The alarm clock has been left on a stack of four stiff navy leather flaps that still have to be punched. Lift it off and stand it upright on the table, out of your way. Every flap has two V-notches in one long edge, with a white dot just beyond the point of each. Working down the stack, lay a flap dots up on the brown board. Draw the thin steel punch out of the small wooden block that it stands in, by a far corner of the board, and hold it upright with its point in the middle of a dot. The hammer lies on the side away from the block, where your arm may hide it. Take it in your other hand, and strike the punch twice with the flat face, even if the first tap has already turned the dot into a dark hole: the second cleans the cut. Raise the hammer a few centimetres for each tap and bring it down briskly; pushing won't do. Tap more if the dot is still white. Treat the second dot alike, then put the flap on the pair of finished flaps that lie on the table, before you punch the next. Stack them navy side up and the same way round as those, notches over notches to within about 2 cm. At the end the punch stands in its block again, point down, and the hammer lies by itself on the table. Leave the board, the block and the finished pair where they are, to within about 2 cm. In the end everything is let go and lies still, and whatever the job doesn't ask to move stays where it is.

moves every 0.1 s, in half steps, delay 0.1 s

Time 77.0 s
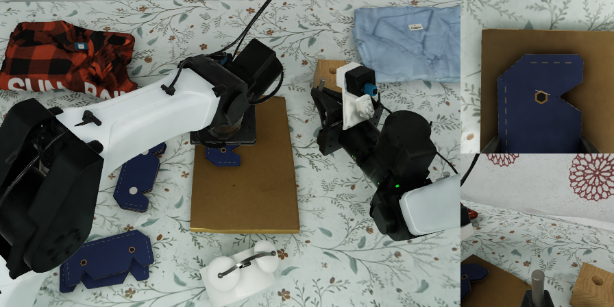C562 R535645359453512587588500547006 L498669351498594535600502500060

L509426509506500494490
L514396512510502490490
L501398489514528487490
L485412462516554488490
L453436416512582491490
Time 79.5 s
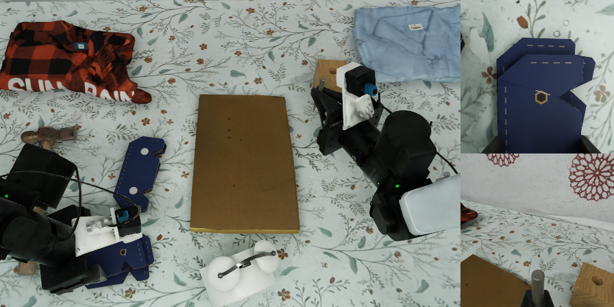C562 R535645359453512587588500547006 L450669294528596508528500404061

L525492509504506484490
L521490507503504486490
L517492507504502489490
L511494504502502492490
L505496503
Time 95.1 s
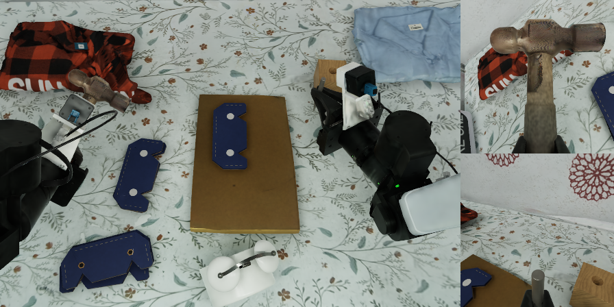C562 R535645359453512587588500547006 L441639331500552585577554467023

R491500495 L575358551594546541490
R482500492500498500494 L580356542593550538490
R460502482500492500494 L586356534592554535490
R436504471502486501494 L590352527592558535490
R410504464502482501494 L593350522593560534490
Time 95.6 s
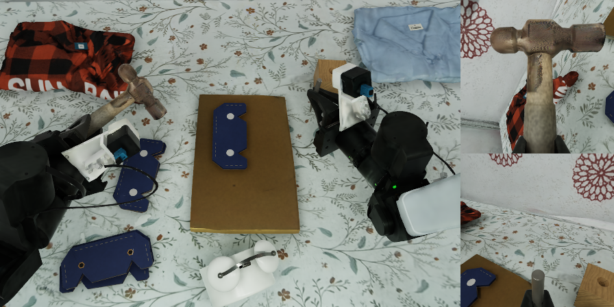C562 R532645357451512586587500550006 L451636336517529594543584466023

R397506459502480501494 L593350518592562533490
R391504458501480503494 L591352514592562533490
R390500459503480504494 L584354513592560533490
R395500462503480504494 L575350521588552526490
R401504461501480503494 L568342526588546519490
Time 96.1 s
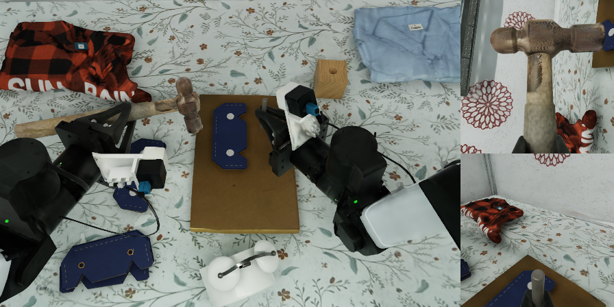C562 R509646348436511576577499564006 L465633340548514587506598481023

R436522471501488503494 L561356522577532506490
R468538480 L557378516565522498490
R495544493497502501494 L554412510549514491490
R505538496497504501494 L554434510538510489490
R503514495 L547438506533508486490
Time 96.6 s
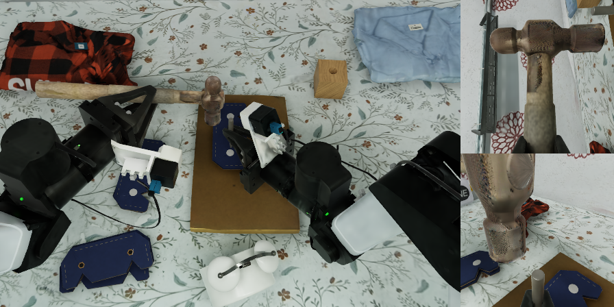C562 R499653344430513571571500570006 L473629344561505579492600500023

R503504495 L535432508531504485490
R501500494 L522416510533502482490
R499498493 L517410510533502482490
R499498490 L516410509531502481490
R497498489 L516410509530502483490
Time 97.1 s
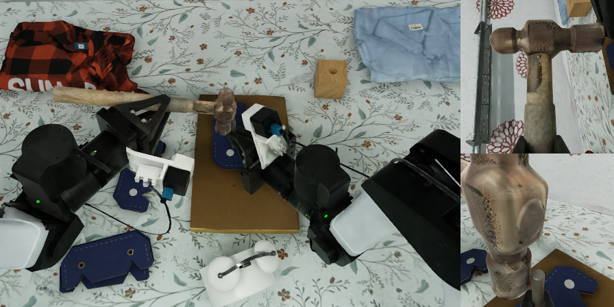C562 R499654344432512573573500568006 L477633343562505578491600500023

R497500489 L516412509530502483490
R496502491 L516414509529502482490
R495504493 L512416507529502482490
R491508491497494496494 L509420505528502483490
R489512487496492495494 L506424501525502484490
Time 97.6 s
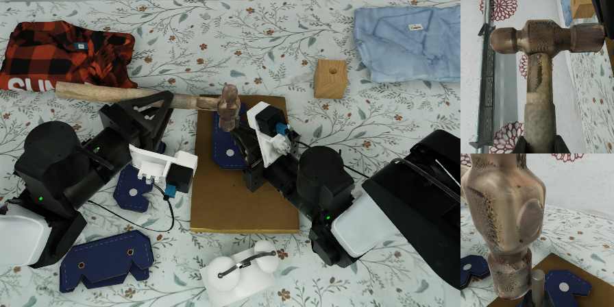C562 R501652345434509575575501566006 L478632344563504578491600502023

R487516486496490495494 L504428500525502484490
R487518486495490493494 L504430500524502486490
R487518486495490493494 L504432500524502486490
R487518486495490493494 L503434499522500485490
R485520485495490493494 L503436499522500485490
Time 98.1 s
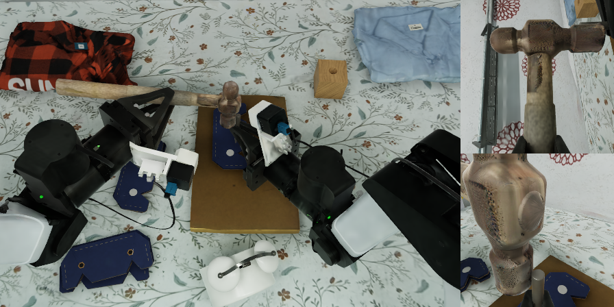C562 R501651345434508575575500566006 L478630345563502578492600504023

R487520486495490493494 L503436499522502485490
R487518486494492494494 L504438497521502487490
R487518486494492494494 L504440497521502487490
R487518486494492494494 L504440497521502487490
R485520485494492494494 L504420497524502486490
R485522482496492495494 L505398496528502483490
R480528478496492495494 L509392496528500483490
R476536473494492494494 L511388492525500484490
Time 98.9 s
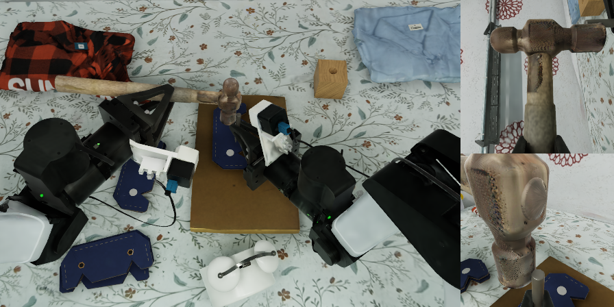C562 R501651345434507575575500566006 L478628346562500578493600506023

R478540474493492492494 L513398484521502487490
R502524497497504496494 L503432483511500492490
R517512514499512497494 L495464488
R522512519499514497494 L495482493496496500490
R523512520499514497494 L497508498491496504490
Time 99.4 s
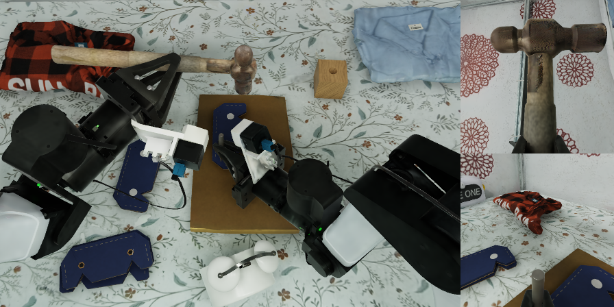C562 R494655338427510568568500573006 L483610344564484575501598520023

R522512519499514497494 L497528501485496506490
R523512520497514496494 L492534502485496506490
R523512520497514496494 L489532503487494507490
R520512518497512496494 L487526502491494504490
R521510516497512496494 L487522502491494504490
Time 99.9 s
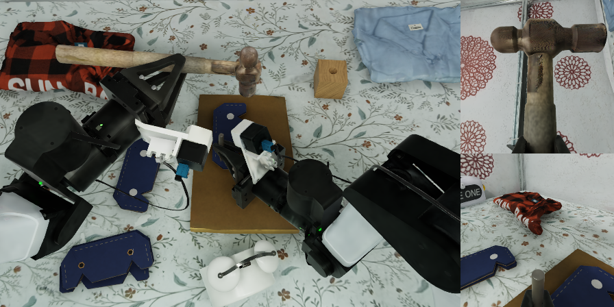C562 R495655338427510568568500573006 L484611344565487575500599517023

R516510513497510496494 L488520500494496503490
R511510509497506498494 L488520500494496503490
R510510508497504498494 L488518500494496503490
R507510504 L489516499494496503490
R505510503 L492514498
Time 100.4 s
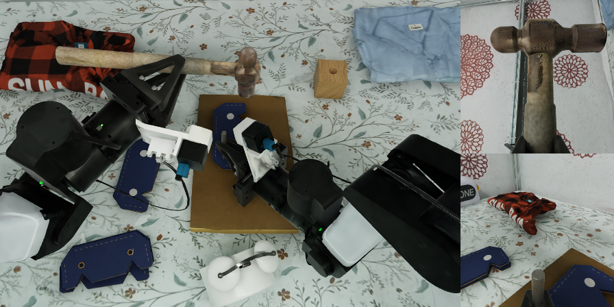C562 R496655340430510570571500571006 L484612344564489576499599515023

R503510502 L494510494
R503510499 L496502495
R503510499 L497498496
R503510499 L501494498
R501510498 L501496498
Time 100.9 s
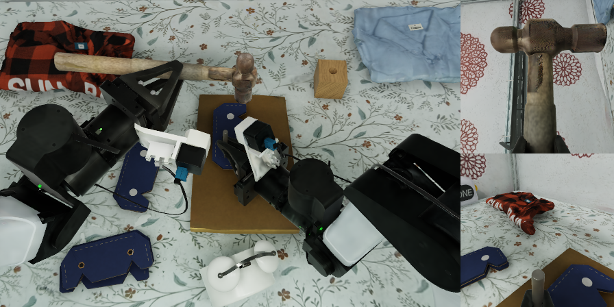C562 R496655340430510571571500570006 L483614344563491577498599513023

R501508498
R501510498
R501508498
R501508498
R501508498
R501508498
R501508498
R501508498
R501508498
R501508498
R501506498
R501496503 L498500499
R503488506502498501494 L498502499504502497490
R509494509500500500494 L497506498
R512498511499502497494 L494512499
R509498509 L493522501
R505498507 L493532505
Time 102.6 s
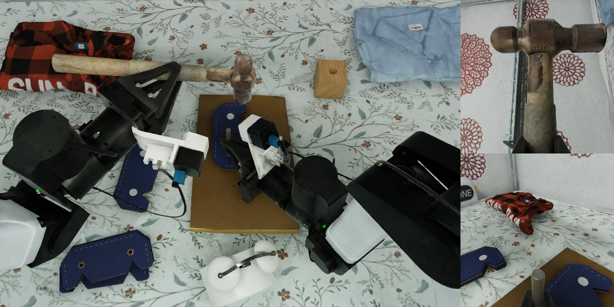C562 R497655341430510570571500571006 L482613342564488576499599516023

R503498506 L493540508
R503498506 L493546508
R503498506 L493546508495500502490
R503498506 L495542509494500503490
R503498506 L498532508
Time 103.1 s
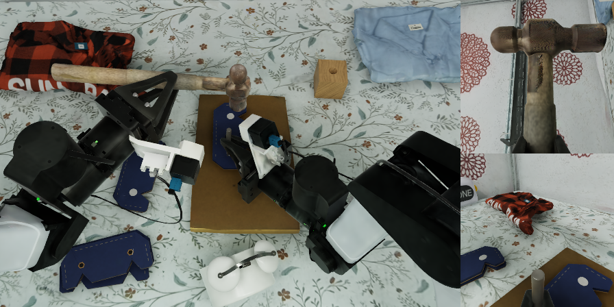C562 R497655341429510570570501571006 L481618342564488576499599516023

R503498506 L498524508
R503498506 L499522506
R503498506 L499524506
R503498506 L498526508495498502490
R503498506 L498526508495498502490
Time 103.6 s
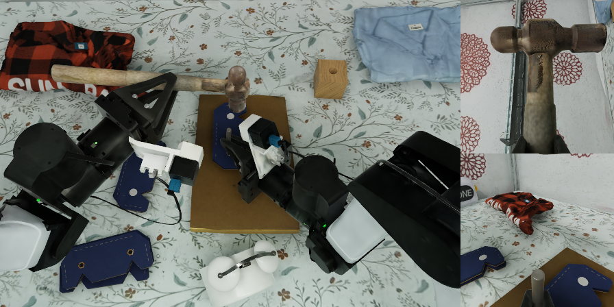C562 R497655341429510570570501571006 L481618342564488576500599516023

R503498506 L498524508495498502490
R503498506 L500516504
R503498506 L499504502
R503498506
R503498506
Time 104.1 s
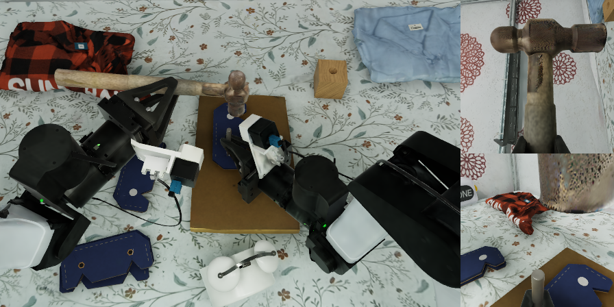C562 R497655341429510570570501571006 L481622343564490576498599514023

R508530511490502490494 L497502505
R511562517479502484494 L494504510
R512560516481502485494 L495504509
R509560512481504485494 L499502506
R508558502482504483494 L500586500474502513490
R508558502482504483494 L499676497447502525490
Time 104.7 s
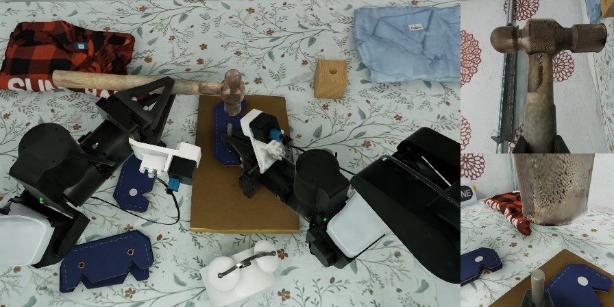C562 R498655343429510570570501571006 L479623344563491577498599513023

R508556502484504484494 L496658491450502525490
R508552502484504484494 L493606484462502518490
R506550501485504485494 L499486486502502505490
R506546501487504486494 L503392490530502491490
R507544504486504488494 L503382490535502490490
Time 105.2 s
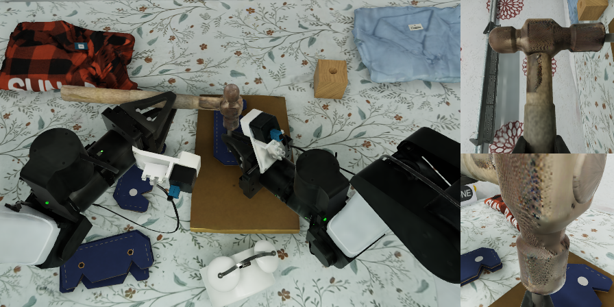C562 R498655343429510569570501571006 L479632344563499578497600504023

R507540504486504488494 L503380490536502488490
R507538504488504489494 L505524496492502510490
R505534503488504489494 L506672501448502531490
R505532503490504490494 L504670497448502531490
R504528505490504490494 L500634488458502527490
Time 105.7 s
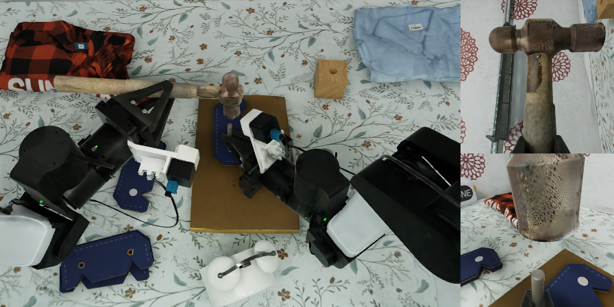C562 R498655343429510570570501571006 L479629344563496578498600507023

R504514505497504494494 L502494488501502507490
R503498506502504497494 L506414494525502496490
R502482508503504499494 L505396496528502495490
R501464507504504500494 L504382497529502493490
R502448505 L503384504526504494490
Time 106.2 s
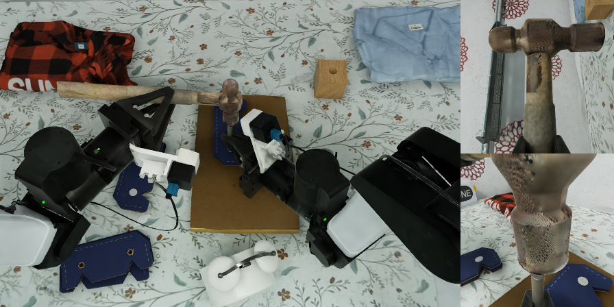C562 R498655343429510569570501571006 L479627344563495578499600508023

R502434505503504499494 L501398507519504499490
R496440532504502500494 L503450543507504504490
R485442560509498505494 L508494576500502509490
R478438593517498510494 L510518602497500510490
R474436612523496513494 L508534612494498510490
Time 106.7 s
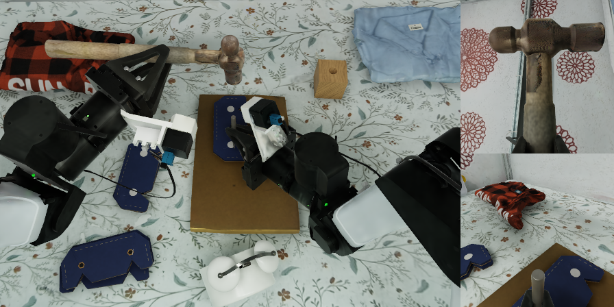C562 R500655348432520571573503569006 L479613351564483575503598519023

R473444586524494514494 L509538574495498509490
R473454553525492512494 L511530538499500506490
R477470517520492509494 L514522508500502504490
R482484499515492506494 L514516499502502505490
R481484494511492504494 L513502498
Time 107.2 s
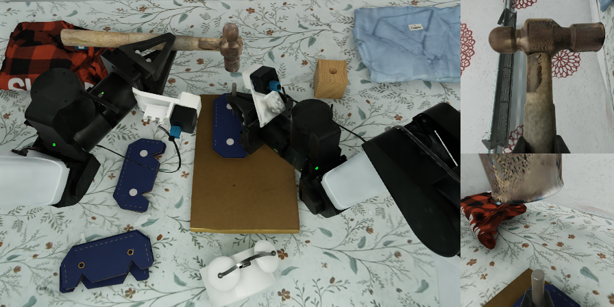C562 R500655363433514573574503567006 L479622363562490577500599513023

R482484492510492503494 L511496497505502503490
R482484492508492502494 L511496497505502503490
R482484492508492502494 L512498495
R482484492508492502494 L511500497
R482484492508492502494 L511502497
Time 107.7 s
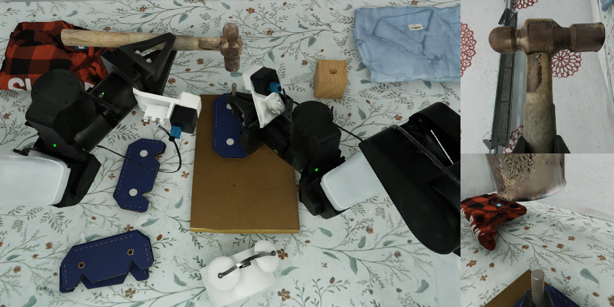C562 R500655363433513573574502567006 L479622363563489577500599514023

R485484494508494502494 L511502497
R486484497508494502494 L505502498
R488484498505496503494
R488484498505496503494
R489484499
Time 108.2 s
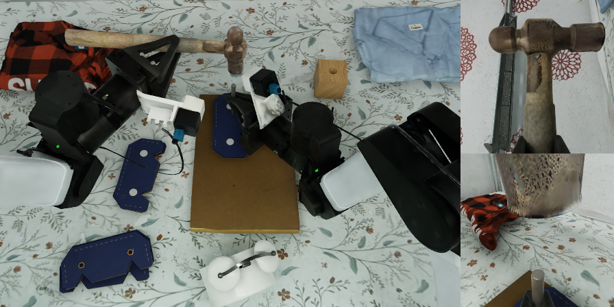C562 R499655363432512573573501568006 L480622362563489577499599515023

R490486497
R492486498
R494486499
R497486501
R499486502
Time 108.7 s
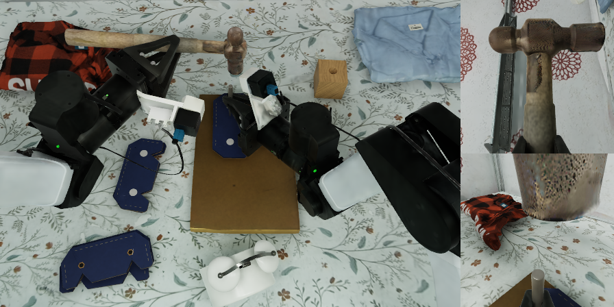C562 R498655362431512572572501569006 L480622362563489577499599515023

R503486504
R502486505
R502486505
R502486505
R503488504
R503488504
R503488504
R503488504
R503488504
R506520501493502496494 L502500501
R510550499483502490494 L501502503
R510550499483502490494
R510548499484502491494
R511548497484502491494 L498588499474500510490
R512548495484502491494 L496676495448500519490
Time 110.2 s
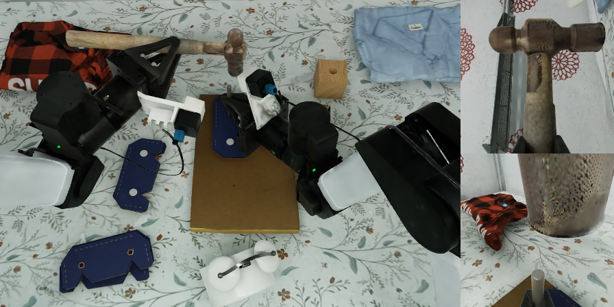C562 R498655362431512571572501570006 L480623362563490577498599514023

R511546497484502491494 L494660490451500518490
R511542497486502492494 L490616481462500515490
R507538495488500493494 L494486483498500503490
R507534495488500493494 L498396487527500492490
R506532494490500494494 L499384486530500491490
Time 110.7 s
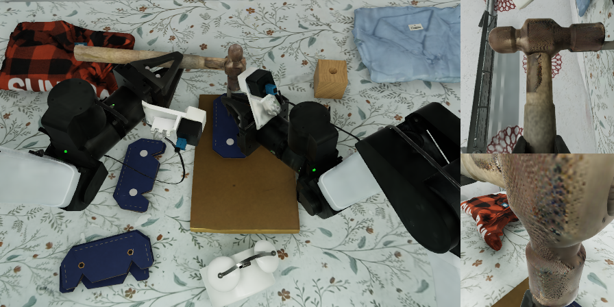C562 R498655362431512571572501570007 L480632363563497577496600507023

R505528496490500494494 L496378486533500491490
R505526496491500495494 L494516490494500503490
R505522496491500495494 L494658494453500519490
R505520496493500496494 L494662490452500521490
R503516495493500496494 L493632484458500518490
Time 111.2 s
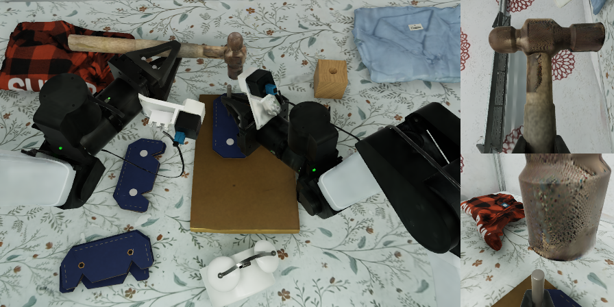C562 R498655362431512571572501570006 L480629363563495577498600509023

R502502497498500499494 L497496485498500503490
R501486498505500503494 L502418492523500497490
R503466499507500504494 L495400488524500495490
R503446499509500505494 L487384486524500495490
R504426497509500505494 L473374487520500493490
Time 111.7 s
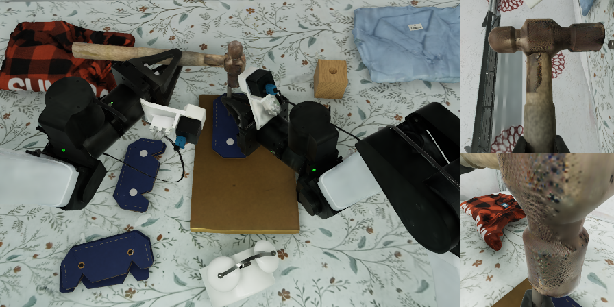C562 R498655362431512571572501570006 L480629363563495577497600509023

R504406497510500506494 L463380488515500494490
R540404495512508507494 L434422486491482479490
R574416491512516507494 L413464484469466462490
R607442489509522505494 L406510471449456448490
R618454490510526503494 L400544465438452443490
